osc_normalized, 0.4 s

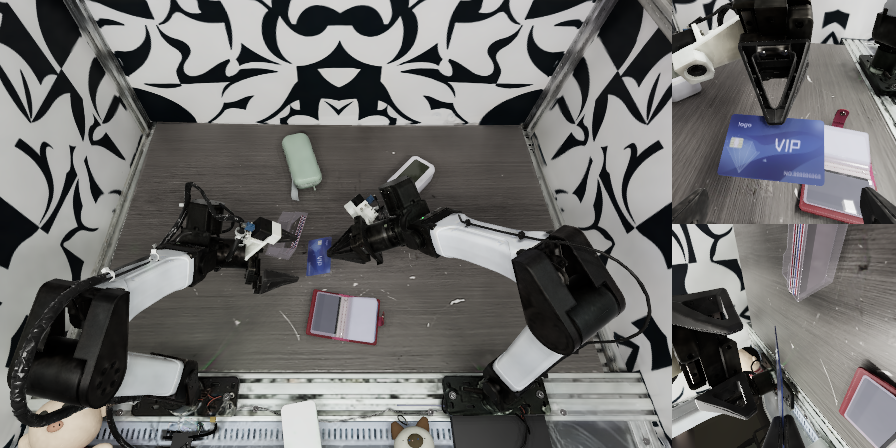R 260 15 130, -9 88 -47, -5 -48 -88, 0. L 245 102 135, 7 -95 -30, -99 -9 5, 90. Camera -93 18 839, 51 -1 -86, 0 -100 1

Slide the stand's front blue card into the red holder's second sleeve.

[-0.038, -0.021, -0.010, 0.053, -0.007, 0.020, 1.00, -0.038, -0.016, 0.008, -0.015, 0.002, 0.016, -1.00]
